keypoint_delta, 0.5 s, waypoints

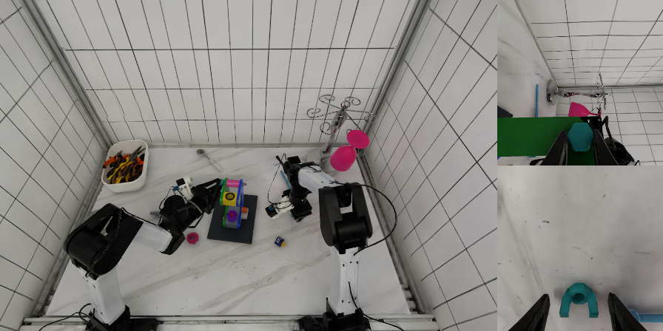R 164 868 508, 1 100 1, -35 0 94, 61. L -110 724 533, 60 -1 80, 0 -100 -2, 23. Camera 893, -1 76 65, 100 1 0

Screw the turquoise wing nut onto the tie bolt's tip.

R500500500479500557522500444 L513498495515523487515478487
